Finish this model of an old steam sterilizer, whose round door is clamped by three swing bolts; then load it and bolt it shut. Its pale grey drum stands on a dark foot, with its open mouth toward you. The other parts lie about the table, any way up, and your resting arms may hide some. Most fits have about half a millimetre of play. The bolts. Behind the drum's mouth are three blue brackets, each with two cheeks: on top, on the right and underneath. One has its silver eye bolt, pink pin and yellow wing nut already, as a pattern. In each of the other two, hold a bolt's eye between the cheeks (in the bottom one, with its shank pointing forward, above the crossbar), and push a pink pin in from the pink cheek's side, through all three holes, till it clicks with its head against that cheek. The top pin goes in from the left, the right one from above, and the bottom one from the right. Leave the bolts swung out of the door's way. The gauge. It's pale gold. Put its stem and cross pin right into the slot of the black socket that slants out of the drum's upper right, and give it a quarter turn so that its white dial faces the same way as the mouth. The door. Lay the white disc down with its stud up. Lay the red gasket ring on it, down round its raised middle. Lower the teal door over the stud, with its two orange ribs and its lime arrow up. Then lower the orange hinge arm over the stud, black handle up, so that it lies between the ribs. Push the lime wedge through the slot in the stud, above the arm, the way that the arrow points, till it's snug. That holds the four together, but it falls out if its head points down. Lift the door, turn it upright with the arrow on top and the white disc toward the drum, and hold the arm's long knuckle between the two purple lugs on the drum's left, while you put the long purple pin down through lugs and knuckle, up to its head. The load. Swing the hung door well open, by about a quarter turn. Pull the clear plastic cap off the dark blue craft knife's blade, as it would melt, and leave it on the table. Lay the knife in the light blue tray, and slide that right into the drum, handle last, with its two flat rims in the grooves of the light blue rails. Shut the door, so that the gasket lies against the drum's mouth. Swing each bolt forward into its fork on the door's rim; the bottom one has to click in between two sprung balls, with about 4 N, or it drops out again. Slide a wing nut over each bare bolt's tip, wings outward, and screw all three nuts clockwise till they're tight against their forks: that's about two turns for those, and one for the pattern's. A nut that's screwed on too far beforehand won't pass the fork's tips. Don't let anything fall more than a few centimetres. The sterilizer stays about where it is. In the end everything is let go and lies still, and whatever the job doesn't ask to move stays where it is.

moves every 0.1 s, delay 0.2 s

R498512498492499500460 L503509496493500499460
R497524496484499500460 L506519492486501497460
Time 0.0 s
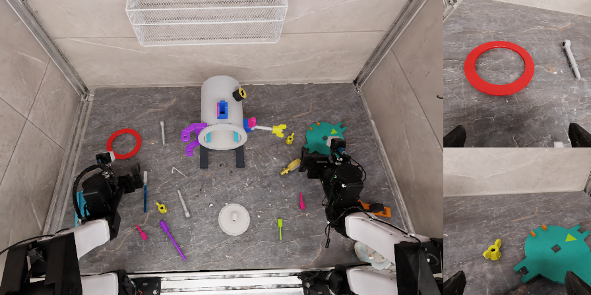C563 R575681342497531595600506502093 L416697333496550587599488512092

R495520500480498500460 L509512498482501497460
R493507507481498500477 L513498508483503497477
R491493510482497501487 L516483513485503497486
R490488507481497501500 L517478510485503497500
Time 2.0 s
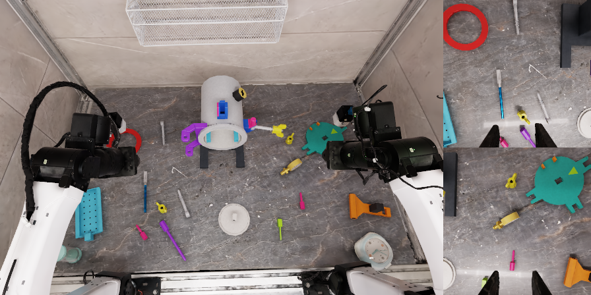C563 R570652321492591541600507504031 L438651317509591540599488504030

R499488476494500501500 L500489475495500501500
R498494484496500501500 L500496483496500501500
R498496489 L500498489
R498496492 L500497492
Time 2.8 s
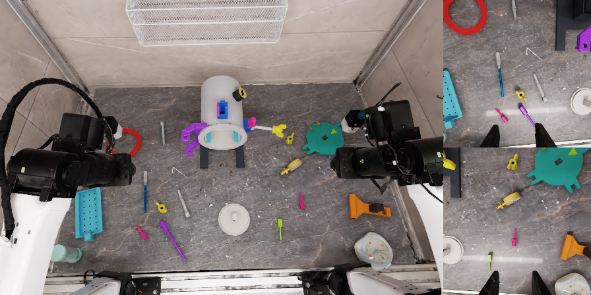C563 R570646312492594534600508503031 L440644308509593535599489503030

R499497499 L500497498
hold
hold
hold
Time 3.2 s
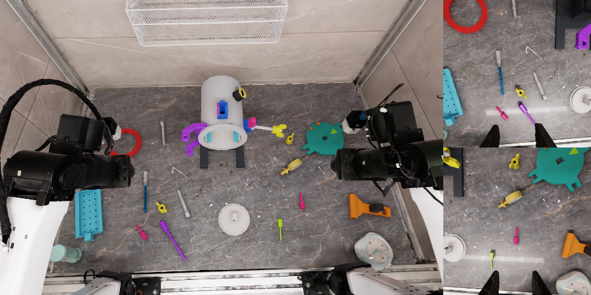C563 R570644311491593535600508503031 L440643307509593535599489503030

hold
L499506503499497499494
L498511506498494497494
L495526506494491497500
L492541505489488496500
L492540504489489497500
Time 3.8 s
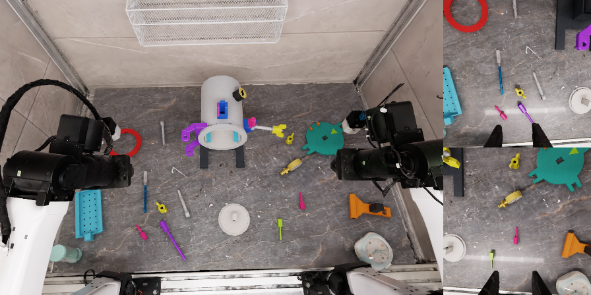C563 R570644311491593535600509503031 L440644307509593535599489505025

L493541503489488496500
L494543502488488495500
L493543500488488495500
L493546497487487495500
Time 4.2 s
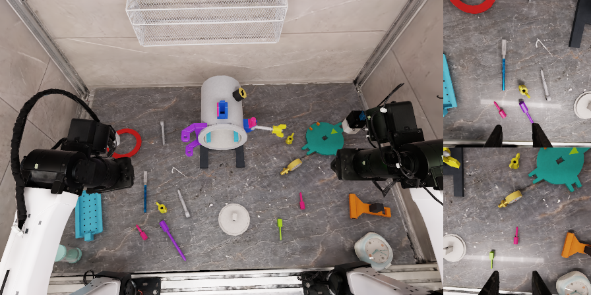C563 R570644311491593535600509503031 L437654306507596526598488517025

L494547494486487495500
L494543493487488496500
L494544490486487496500
L494545487486486496500
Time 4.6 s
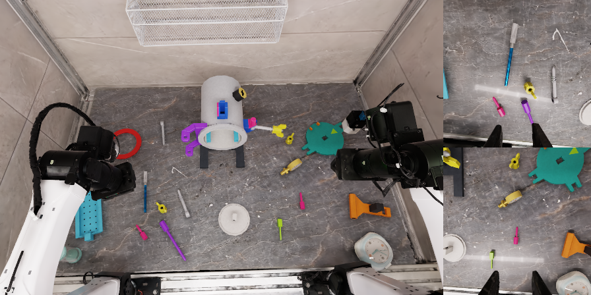C563 R570644311491593535600509503031 L434667304508599515594488531025

L494542485487487496500
L494543481486486496500
L495542479486486496500
L496540478486487496500
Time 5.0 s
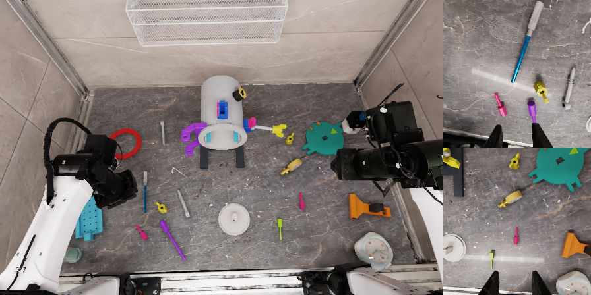C563 R570644311491593535600509503031 L432678300509600504590491544025

L497535477486488496500
L498530479487489496500
L499526479488491497500
L500523480489492497500
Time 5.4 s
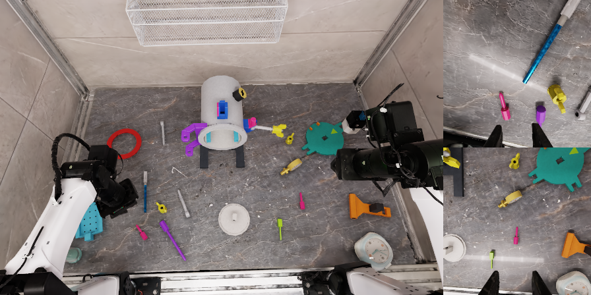C563 R570644311491593535600509503031 L430688295511599495584494555025

L500520481490493497500
L500517483491494497500
L500515484491495497500
L501514483491496497500
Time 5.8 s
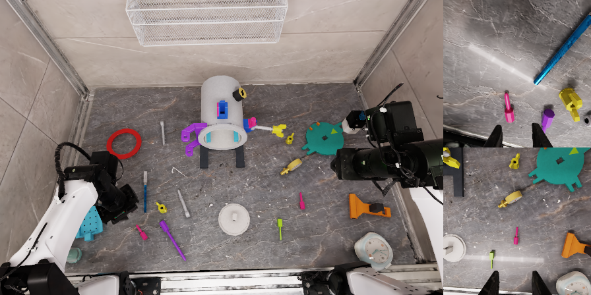C563 R570644311491593535600509503031 L430693292513599490580496560025

L501514482491496498500
L501514481491496498500
L501514481491496498500
L501512484492497498500
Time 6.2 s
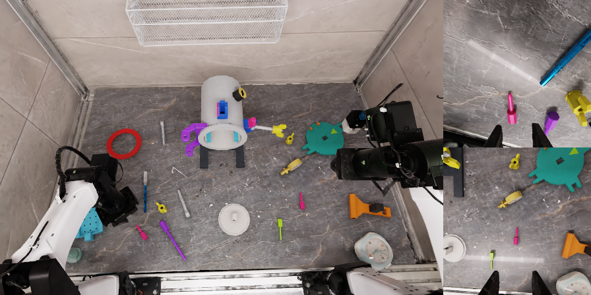C563 R570644311491593535600509503031 L430695290513598487578498562025

L501510486493497498500
L501509488493497498500
L501508487493498498500
L501508487493498498500
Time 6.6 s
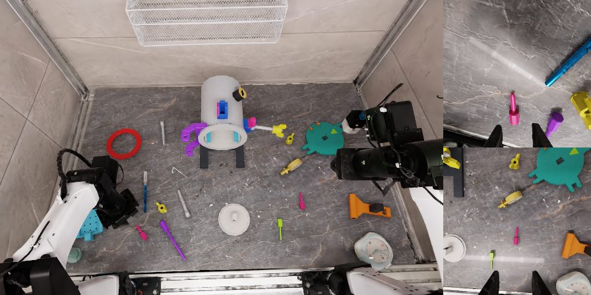C563 R570644311491593535600509503031 L430696289514598486577498563025

L501508487493498498500
L502507489494498498500
L502504492496499498500
L501501495
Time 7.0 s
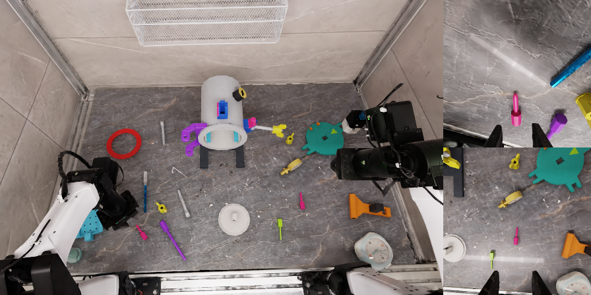C563 R570644311491593535600509503031 L430697288515597483576500564025

L501499497
L500499497
L500499498
hold
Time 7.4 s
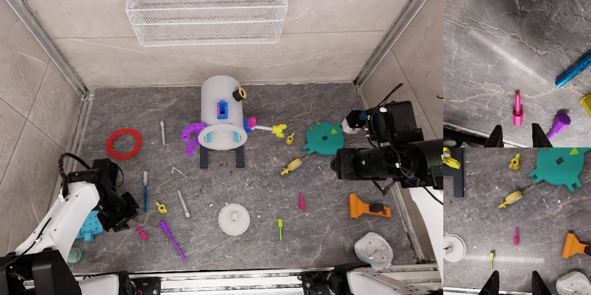C563 R570644311491593535600509503031 L430698286516597481576500565025

hold
hold
L502509503503500501500
L504516506505500501500
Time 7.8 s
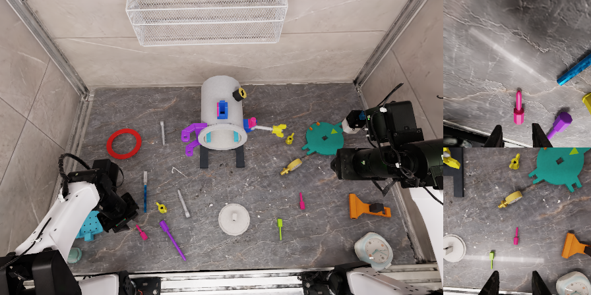C563 R570644311491593535600509503031 L430698286516597480576501565025

L505518508506500501500
L505516508505500501500
L504513508504500501500
L504513504
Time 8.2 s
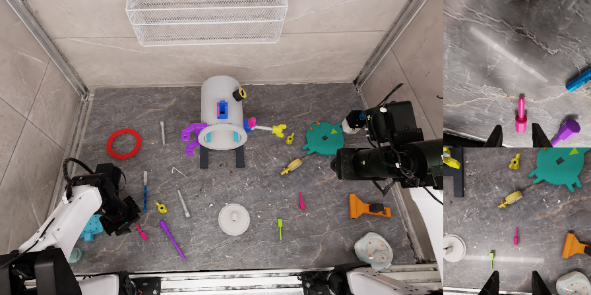C563 R570644311491593535600509503031 L431702285516597480576501565025

L503512503
L503510502502500500500
L503507504
L503507503
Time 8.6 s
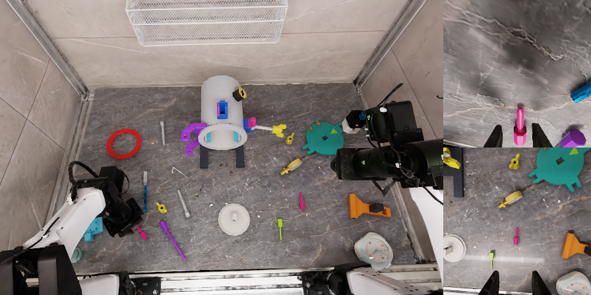C563 R570644311491593535600509503031 L431705284516597481576501565025

L503508502501500500500
L503508501
L503505503
L502503504
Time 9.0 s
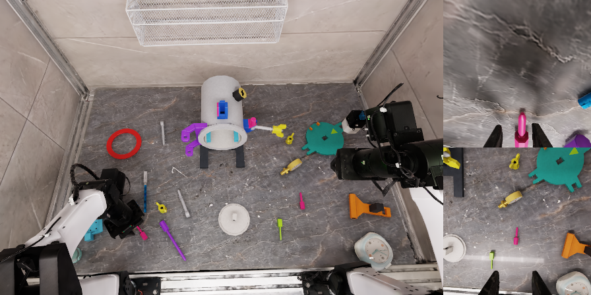C563 R570644311491593535600509503031 L432707283516597480576501566025

L502502505
L502502505
L502502505
L501502504
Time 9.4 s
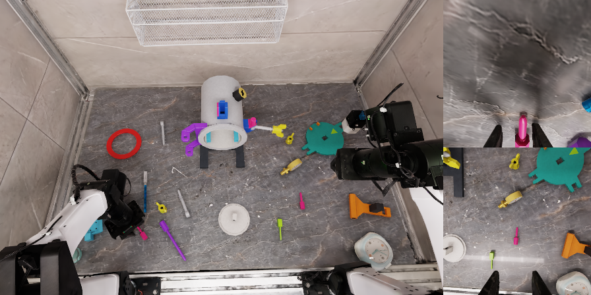C563 R570644311491593535600509503031 L432708283516597480576501566025

L501501502
hold
hold
hold
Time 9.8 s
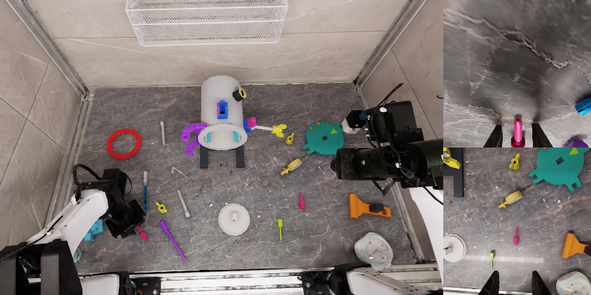C563 R570644311491593535600509503031 L432708284516597481576500566025

hold
L500500500499501500475
L500500500499501500475
L500500500500500500492
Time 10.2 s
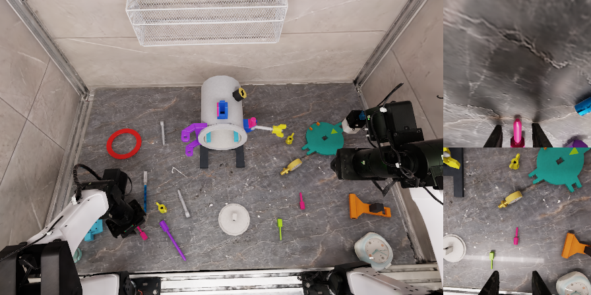C563 R570644311491593535600509503031 L432708284516597481576500566016

L500500500500500500495
L500500500500500500495
L500500500500500500495
R496496510506503499500 L501494495498499500495
R492492520513506498500 L503487490496498499495
R478491522517506500500 L506478491496496499495
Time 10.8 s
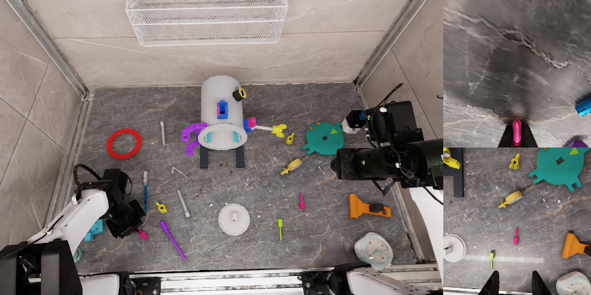C563 R570644311491593535600509503031 L432708284516597481576500566006

R469492519519506502500 L509470495499493498495
R472494512517506503500 L509470501502493498495
R471491508517506505500 L513467501504490497495
R469490507517507507500 L517466499505488497495
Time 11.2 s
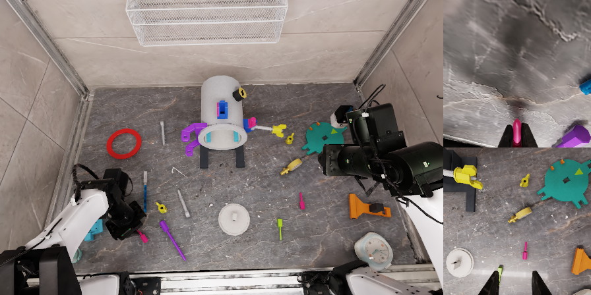C563 R560643315490588547599509505031 L434704282518596479574501568006

R465490505517506509500 L519465499505487496495
R464489501516506511500 L522462504508485494495
R465488499516506513500 L525461507508484493495
R466487497516506514500 L526462509509484492495
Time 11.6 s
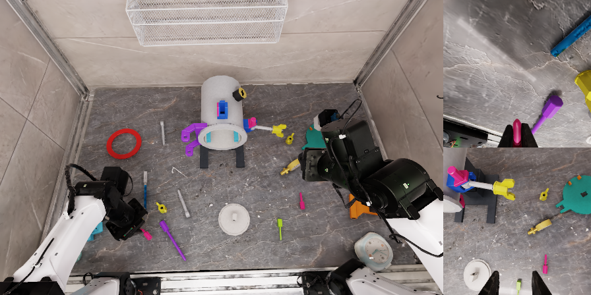C563 R548641315484580558599515507031 L439695282522597486567495574006

R467486494515506516500 L528463514507483491495
R467485492514506518500 L529464518506482489495
R471485492512506518500 L528468519505483489495
R473485490511506519500 L530467520505484487495
